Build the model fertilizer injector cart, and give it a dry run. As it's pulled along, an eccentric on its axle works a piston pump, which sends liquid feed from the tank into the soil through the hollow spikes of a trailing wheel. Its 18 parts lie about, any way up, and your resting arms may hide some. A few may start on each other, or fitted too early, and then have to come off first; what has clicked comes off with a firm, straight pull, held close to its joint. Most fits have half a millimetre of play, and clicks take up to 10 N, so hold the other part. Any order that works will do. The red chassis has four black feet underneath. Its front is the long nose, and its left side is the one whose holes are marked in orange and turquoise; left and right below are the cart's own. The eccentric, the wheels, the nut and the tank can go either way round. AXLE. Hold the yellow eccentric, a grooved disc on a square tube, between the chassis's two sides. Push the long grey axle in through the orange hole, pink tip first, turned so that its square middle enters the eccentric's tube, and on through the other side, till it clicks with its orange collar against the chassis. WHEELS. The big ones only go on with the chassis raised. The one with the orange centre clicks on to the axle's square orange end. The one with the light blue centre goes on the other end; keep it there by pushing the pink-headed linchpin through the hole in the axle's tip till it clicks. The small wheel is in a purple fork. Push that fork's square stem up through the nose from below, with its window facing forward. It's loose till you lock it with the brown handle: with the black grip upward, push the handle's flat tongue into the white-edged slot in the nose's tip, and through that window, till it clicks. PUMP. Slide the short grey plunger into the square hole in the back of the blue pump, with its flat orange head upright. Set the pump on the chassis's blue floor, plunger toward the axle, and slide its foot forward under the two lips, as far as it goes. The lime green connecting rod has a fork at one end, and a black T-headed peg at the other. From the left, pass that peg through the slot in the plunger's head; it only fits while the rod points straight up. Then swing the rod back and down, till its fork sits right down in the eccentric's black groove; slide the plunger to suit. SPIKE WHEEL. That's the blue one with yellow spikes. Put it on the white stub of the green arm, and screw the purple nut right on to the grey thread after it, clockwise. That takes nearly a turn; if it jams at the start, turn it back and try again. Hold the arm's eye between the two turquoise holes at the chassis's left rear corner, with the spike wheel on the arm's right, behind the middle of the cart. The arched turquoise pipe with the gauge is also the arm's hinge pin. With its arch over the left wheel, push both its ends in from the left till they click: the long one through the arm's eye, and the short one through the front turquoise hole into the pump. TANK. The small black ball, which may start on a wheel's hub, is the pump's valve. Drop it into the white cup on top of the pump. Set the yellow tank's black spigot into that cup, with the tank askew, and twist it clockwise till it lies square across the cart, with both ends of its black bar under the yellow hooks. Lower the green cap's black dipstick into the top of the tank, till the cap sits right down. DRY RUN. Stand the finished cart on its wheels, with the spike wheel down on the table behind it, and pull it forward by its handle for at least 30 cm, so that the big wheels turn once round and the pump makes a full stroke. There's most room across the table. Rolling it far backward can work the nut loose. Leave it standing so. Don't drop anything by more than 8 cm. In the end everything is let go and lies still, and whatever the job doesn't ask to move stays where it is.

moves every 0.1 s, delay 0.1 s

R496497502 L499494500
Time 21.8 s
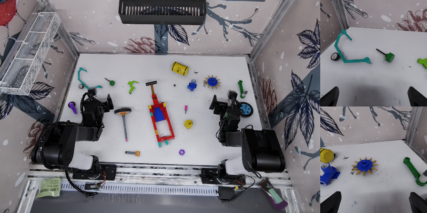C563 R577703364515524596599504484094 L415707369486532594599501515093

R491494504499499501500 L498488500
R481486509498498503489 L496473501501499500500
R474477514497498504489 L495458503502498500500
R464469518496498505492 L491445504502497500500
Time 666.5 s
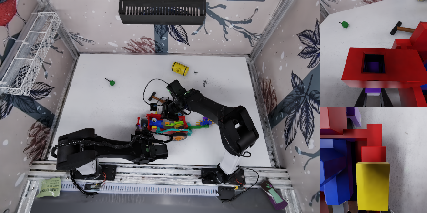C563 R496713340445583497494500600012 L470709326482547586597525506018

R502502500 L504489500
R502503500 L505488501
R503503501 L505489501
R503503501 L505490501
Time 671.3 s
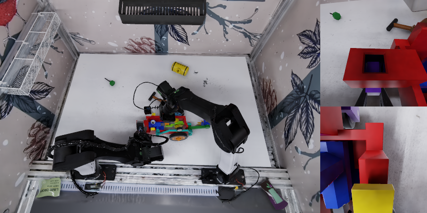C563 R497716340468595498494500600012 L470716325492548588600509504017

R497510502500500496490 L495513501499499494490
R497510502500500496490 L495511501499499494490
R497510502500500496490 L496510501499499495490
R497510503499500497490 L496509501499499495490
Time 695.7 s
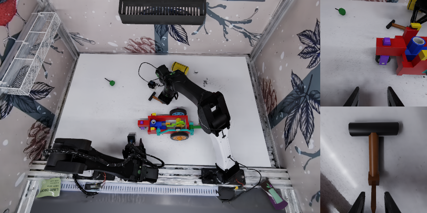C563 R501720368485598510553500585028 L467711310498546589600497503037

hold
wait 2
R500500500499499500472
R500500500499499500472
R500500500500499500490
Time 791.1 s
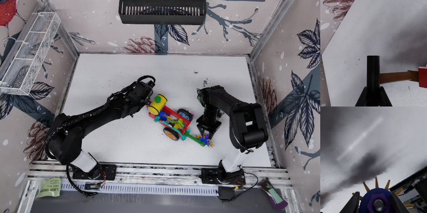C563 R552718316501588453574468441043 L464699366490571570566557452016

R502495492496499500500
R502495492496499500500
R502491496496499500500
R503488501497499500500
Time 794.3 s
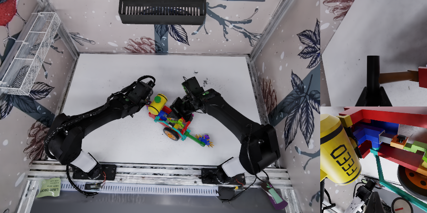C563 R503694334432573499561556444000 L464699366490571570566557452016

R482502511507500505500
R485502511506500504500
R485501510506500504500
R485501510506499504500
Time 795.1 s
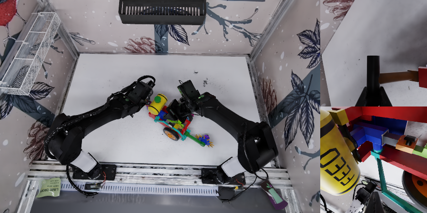C563 R499698333431573499561556444000 L464699366490571570566557452016

R490497510506500504500
R490496510506500504500
R491496509506499504500
R490495509506499504500
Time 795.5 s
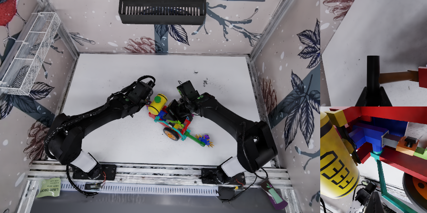C563 R499698334431572500560557444000 L464699366490571570566557452016

R492496508505499503500
R493497506504499502500
R496498505503500501500
R498498503
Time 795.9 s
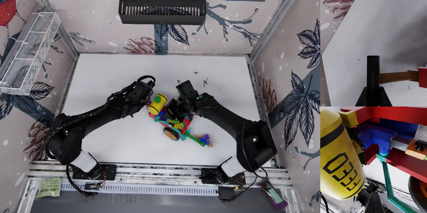C563 R497698336430571502559560446000 L464699366490571570566557452016

R499498502
hold
hold
hold
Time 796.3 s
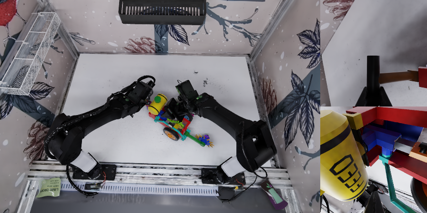C563 R497698336430571503559561447000 L464699366490571570566557452016

R497498501
R495497503
R495497504
R494496505
R494496505
R494496504
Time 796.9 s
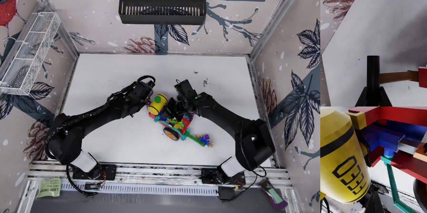C563 R495697337430571503559561448000 L464699366490571570566557452016

R494496504
R495497503
R495497503
R495498503
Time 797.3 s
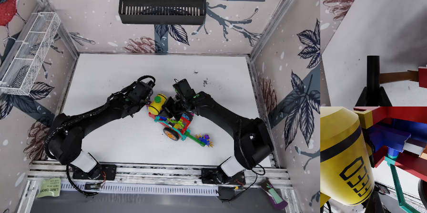C563 R494697337430571503560561448000 L464699366490571570566557452016

R495498503
R496497503
R497496504
R497496504
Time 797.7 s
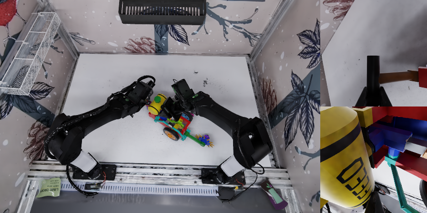C563 R493697337430571502560560447000 L464699366490571570566557452016

R497497504
R498497503
R498497503
R499498501
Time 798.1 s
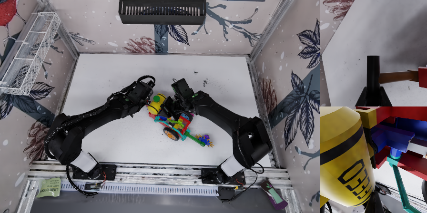C563 R493697338430571503559561447000 L464699366490571570566557452016

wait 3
R499499501
R497499501
R496499501
R496499501
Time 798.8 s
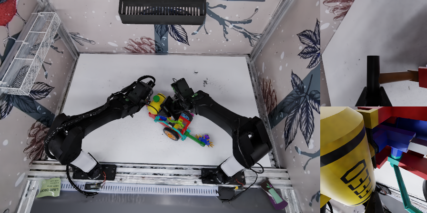C563 R492697338430571503559560447000 L464699366490571570566557452016

R496499501
R497499501
R498499500
R500499499
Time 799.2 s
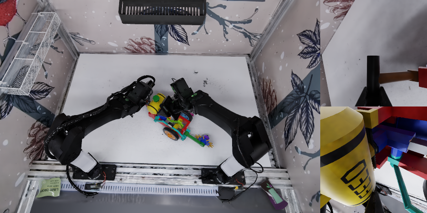C563 R492697338430572503559560446000 L464699366490570570566558452016

R501499498
R503499497
R505499496
R506499494
R509498493
R511497492
R513496492
R512496492
R511498493
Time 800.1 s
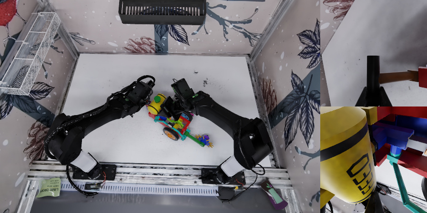C563 R493696337430571504559561447000 L464699366490571570566557452016

R510500493
R509502492
R508502492
R508502492
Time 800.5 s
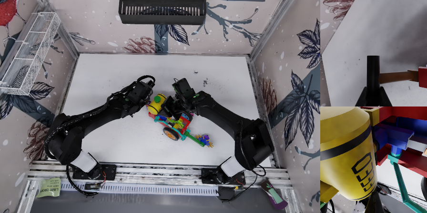C563 R494696337430571504559561448000 L464699366490571570566557452016

R507500493
R504500495
R502500497
R501501498
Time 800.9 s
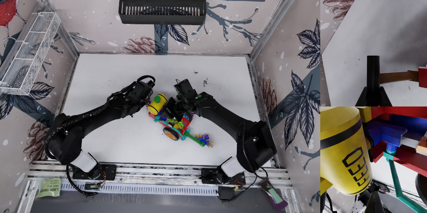C563 R495695336429571503559561448000 L464699366490571570566557452016

hold
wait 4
R503497501
R506493501
R512485500
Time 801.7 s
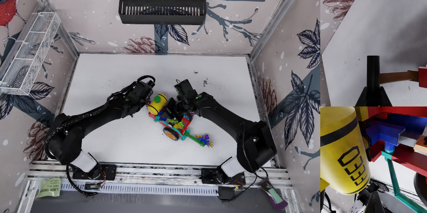C563 R496696336430571502559560447000 L464699366490571570566557452016

R516477500
R525474505
R531474511
R523482508
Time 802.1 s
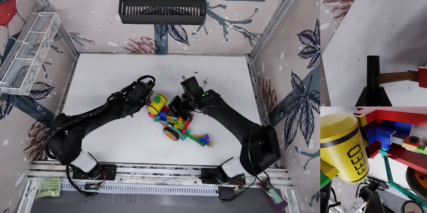C563 R504690337430571504558561446000 L464699366490571570566557452016

R525490507500497500500
R527494508500496500500
R529494511500496501500
R531496515500497501500
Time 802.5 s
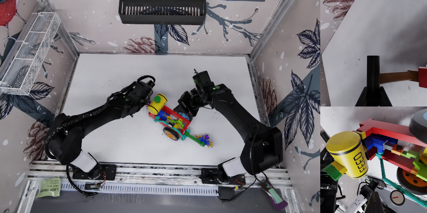C563 R515687341430571506557561445000 L464699366490571570566557452016

R526499511499495500500
R522501508499495500500
R519500507499495500500
R510500503499496501500
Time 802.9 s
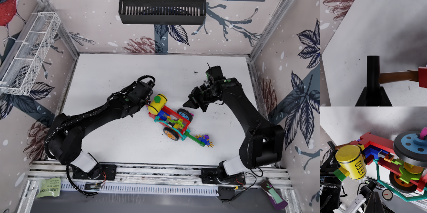C563 R524687345430571506558562447000 L464699366490571570566557452016

R508500503499497501500
R507500503498497501500
R507500505498498501500
R507500507
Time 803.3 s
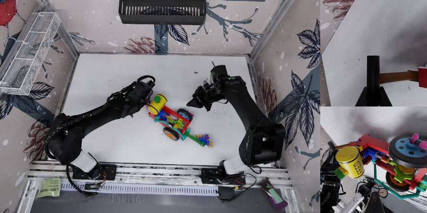C563 R528687346430571505559562448000 L464699366490571570566557452016

R506500505
R505500505
R506500505
R504500505
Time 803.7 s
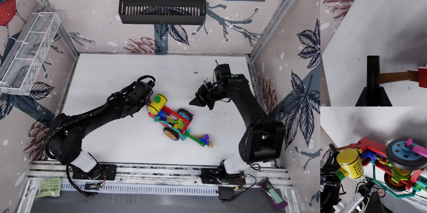C563 R530687347430571505559562448000 L464699366490571570566557452016

R501500503
R499500502
R498500502
R498500502
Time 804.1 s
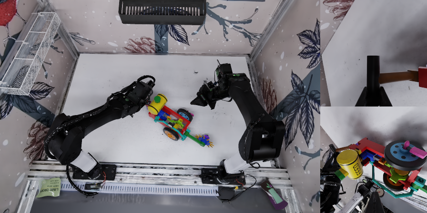C563 R531687347430571504559562448000 L464699366490571570566557452016

R498500503
R498500502
hold
hold
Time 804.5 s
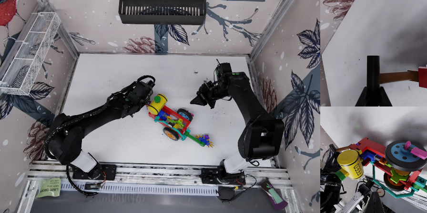C563 R531687348429570503559562448000 L464699366490571570566557452016

hold
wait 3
L496500503
L492501506
L487501509
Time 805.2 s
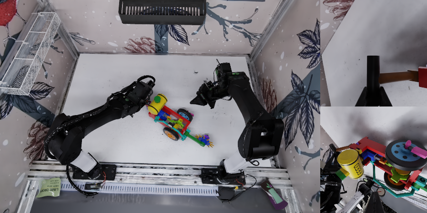C563 R531686348429570503559562448000 L464699366490571570566557451016

L483501512
L477501515
L474501517
L471501518
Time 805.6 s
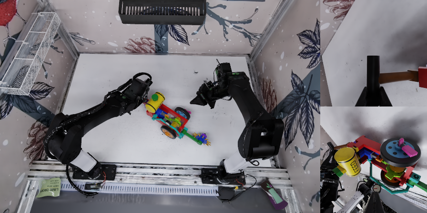C563 R531686348429570503559562448000 L459699370490571569566557451016

L470501519
L470501519
L470501519
L470501519
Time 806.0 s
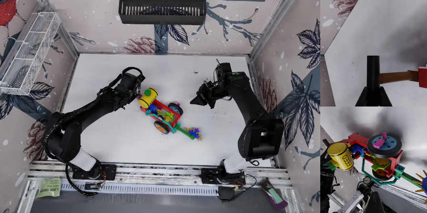C563 R531686348429570503559562448000 L450699376489571569566557451016

L471501520
L472502522
L474502523
L474501523
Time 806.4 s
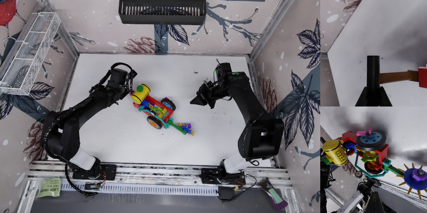C563 R531686348429570503559562448000 L440699382489571570567557452016

L474501523
L474501523
L474501523
L474501524
